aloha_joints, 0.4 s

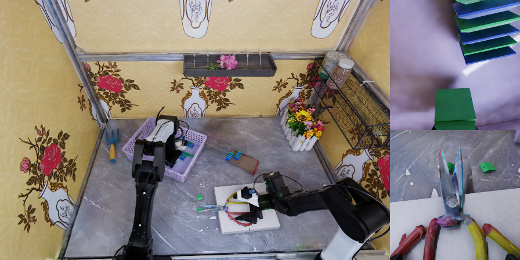R joints 29 101 30 20 -52 -42, 222 -40 41, -1 87 -50, 100 1 -1, 84. L joints -6 140 118 -80 0 29, 420 260 33, -20 4 -98, -57 -82 8, 22. Camera -147 113 910, 67 3 -74, 4 -100 0
[-0.106, 2.441, 2.054, -1.392, -0.001, 0.506, 0.24, 0.505, 1.754, 0.529, 0.344, -0.899, -0.735, 0.91]

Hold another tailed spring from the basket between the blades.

[-0.101, 2.408, 2.178, -1.531, 0.004, 0.512, 0.19, 0.505, 1.754, 0.529, 0.344, -0.899, -0.735, 0.92]
